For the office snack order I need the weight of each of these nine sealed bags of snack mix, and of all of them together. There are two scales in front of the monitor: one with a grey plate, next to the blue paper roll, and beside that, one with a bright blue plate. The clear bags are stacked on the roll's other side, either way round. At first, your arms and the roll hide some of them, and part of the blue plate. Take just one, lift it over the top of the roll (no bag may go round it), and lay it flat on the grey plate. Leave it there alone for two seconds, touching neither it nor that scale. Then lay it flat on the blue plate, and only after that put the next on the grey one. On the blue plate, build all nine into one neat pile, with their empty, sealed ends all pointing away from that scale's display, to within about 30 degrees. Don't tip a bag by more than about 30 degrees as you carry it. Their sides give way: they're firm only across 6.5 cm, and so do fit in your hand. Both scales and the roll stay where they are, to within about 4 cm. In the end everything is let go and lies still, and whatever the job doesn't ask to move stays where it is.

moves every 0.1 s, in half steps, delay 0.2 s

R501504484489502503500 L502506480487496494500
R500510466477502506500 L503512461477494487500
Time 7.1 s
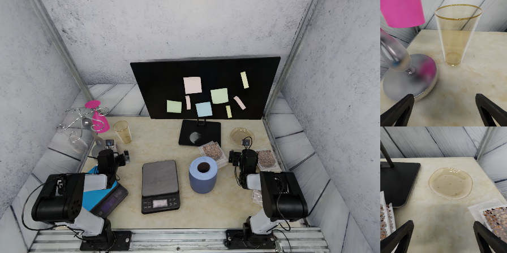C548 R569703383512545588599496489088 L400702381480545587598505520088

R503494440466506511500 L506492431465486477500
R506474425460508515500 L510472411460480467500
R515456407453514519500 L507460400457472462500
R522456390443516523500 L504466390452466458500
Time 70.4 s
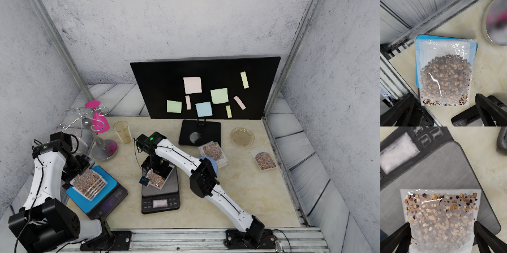C548 R459705347489598487409495542086 L380680334483598510549499587087

R508484500501506498500
R505442504505514506500
R523382507507546511500
R542334513510578516500
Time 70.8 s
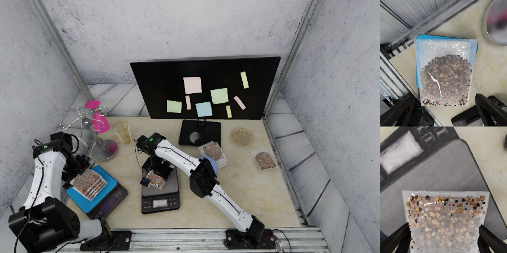C548 R460707347491598485409498542086 L380681334483598510549500587087

R574316518509600513500
R595318531509612513500
R617362535502616507500
R628408534496616501500
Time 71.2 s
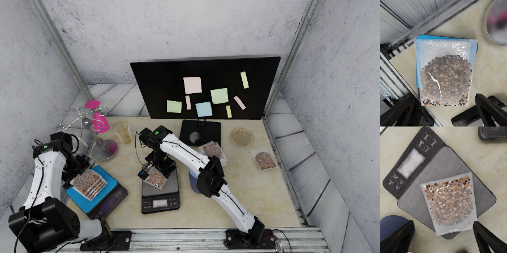C548 R466689347485599491426495567086 L380681334483598510549500587087

R633440531492614500500 L525500499501496498500
R634448534494612500500 L553500497501490498500
R651450539499604504500 L602502499499490498500
R663450547504598507500 L637502495499490498500
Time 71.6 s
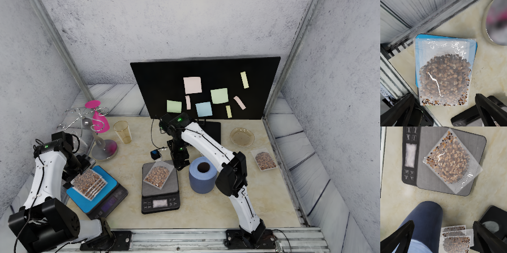C548 R484677352485599496467499594086 L380681335483598510548500587087

R680460548507580506500 L656506496494516498500
R686468549511564505500 L653512498492536498500
R686482549511560503500 L631514502490558499500
R686494549512560502500 L612514509490574499500
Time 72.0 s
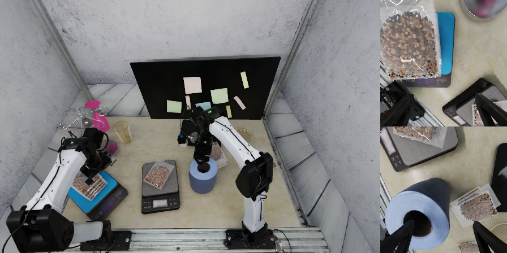C548 R516674359487599498522505597086 L405680339485598512558499581087

R683502553515564500500 L599512517492582498500
R684510555517568499500 L598508523495588494500
R684518555520572497500 L599510525500594494500
R683526557520576497500 L601512526502596494500
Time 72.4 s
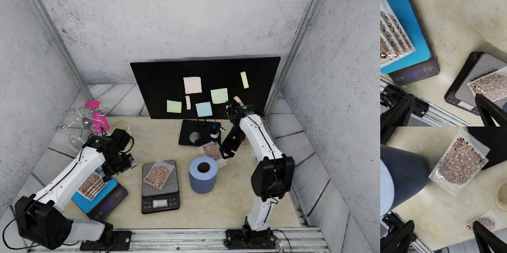C548 R545676365488599500552506585086 L423682340488599512581503558087

R682542561522576496500 L604514529504596495500
R681560565520574496500 L607514532506596493500
R667596562518566497500 L617524535509596492500
R655616561516560496500 L623532535511594493500
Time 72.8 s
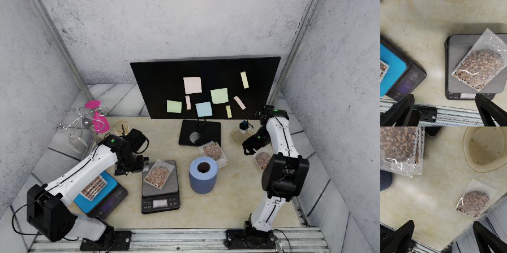C548 R580683372491599509584503554086 L440684343496599515599502510087

R604612542511544497500 L599546523508572494500
R563600527509530497500 L575554514504552495500
R529554521512518495500 L539538508502530494500
R513516525514510496500 L518528501499518496500
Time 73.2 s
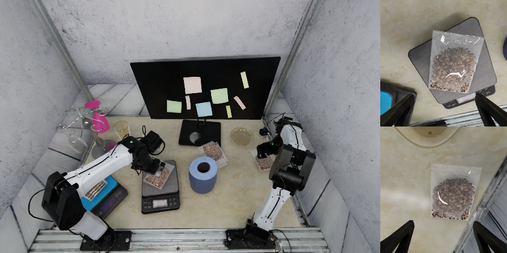C548 R602703375493599510596504527086 L456690347504598518595502468087

R515492527514508494500 L509516498499510496500
R512488522512506495500 L506512495499506498500
R509488519510504495500 L504512493497504497500
R509488517509504497500 L502512492497504497500
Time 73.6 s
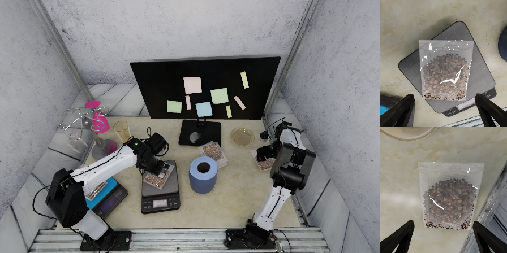C548 R603709375494599511597504524086 L459692348506598519592502461087

R508490515507504496500 L502510494
R505490510507502498500 L501506496
R502492507
R503492503
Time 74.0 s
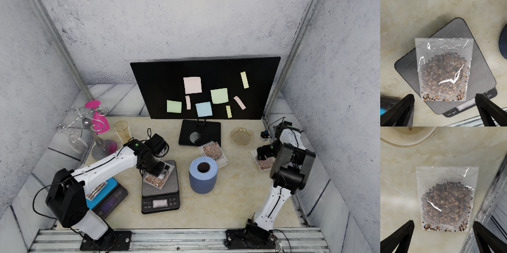C548 R604709377495599514598502522086 L460694347507598518591501459087

R500492500
R498492499
R498492499
R498494499
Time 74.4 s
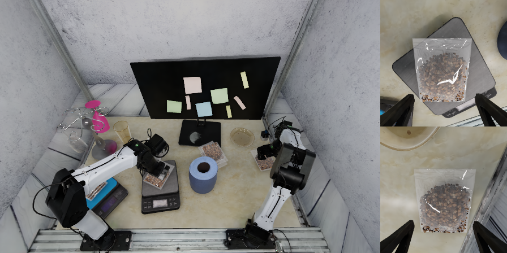C548 R604709378495599515598501522086 L460694347508598517591500458087

R500494500
R498494499
R498494499
R498496499
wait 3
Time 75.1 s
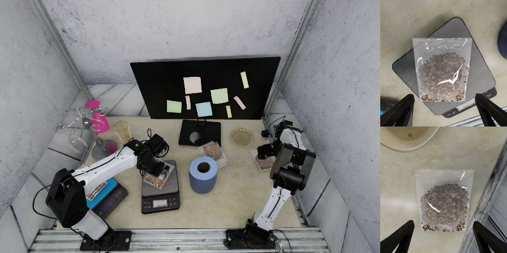C548 R604708378496599516598501522086 L460695347508598517591500458087

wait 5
R501530498 L500528506
R503558497 L502558513499502502500
R504572499 L502574513
R506572508 L506576514
R509554513 L510554516
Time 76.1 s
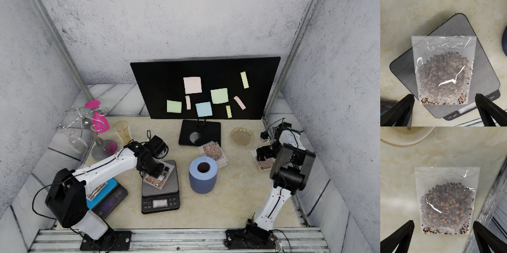C548 R603711376495599515598502522086 L459698347507598517591500459087

R507542511 L510530516
R506530508 L510512516
R505526506 L507510511
R503526503 L505512506
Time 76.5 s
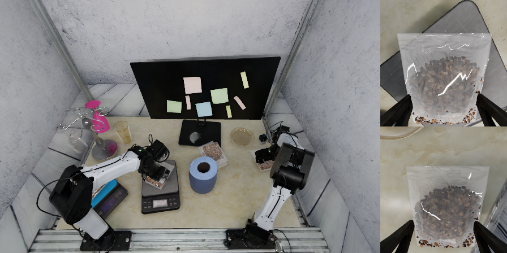C548 R604716377496599516598500522086 L459705348508598517591500458087

R504526501 L503512503
R502524499496500501460 L503512503498502501460
R502514499498500501460 L501508502498502499460
R502506501498500499460 L502502501500502500460
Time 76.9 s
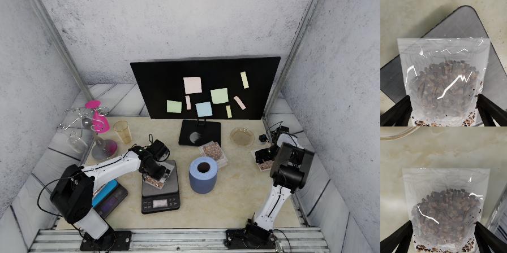C548 R604718377496599516598501522077 L460706349508598518591500458078

R502504501498500499460 L502502501500500500460
R502504501498502499460 L502502501500500500460
R502504501498502499460 L502502501500500500460
R498480491496502501490 L494480492495494503490
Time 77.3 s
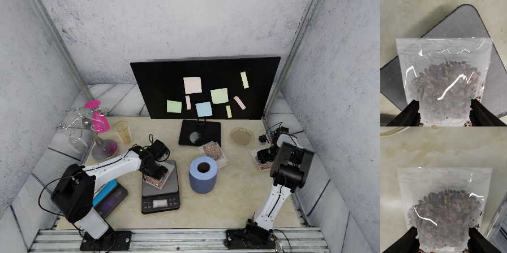C548 R604719377495599516597501522060 L460706349508598518591500458058

R494458484491500503490 L486460483491490503490
R480410477491498503490 L455428476489464503490
R468366474493496502490 L428400470489438501490
R439342467498494499490 L405396468492418500490
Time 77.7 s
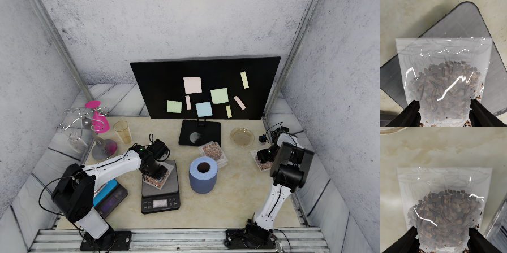C548 R604718377495599514597502522060 L459705348507598516591500458057

R412326459503492497490 L399398461496408501490
R381332450506490495490 L398416457495406503490
R369348444503490497490 L399432453496406505490
R363374436501492498490 L399440455498406506490
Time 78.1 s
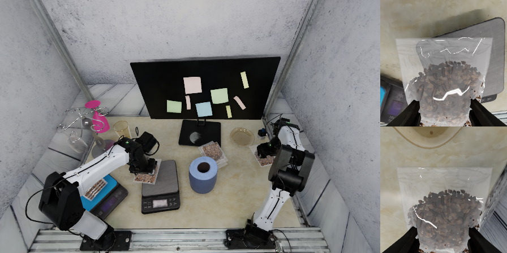C548 R596699374493599511596504526060 L447692346502599513600498495057

R362392432501492498490 L401442456500406506490
R361404427501494496490 L396444456504406507490
R360410425503494497490 L394446458506408508490
R360422425503496497490 L385448459509412511490
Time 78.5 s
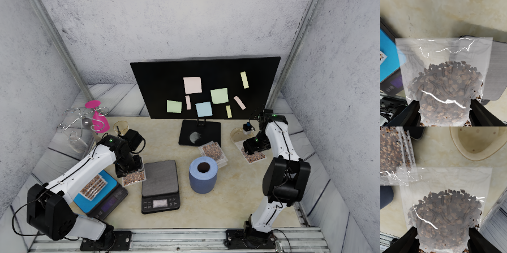C548 R572683368492599511593504536060 L433686342495599510592500539057

R362430425505498497490 L377452459509418511490
R362438430507500498490 L356462463509436511490
R364440432509502498490 L339470466509452511490
R366444437511502499490 L333486473507474512490
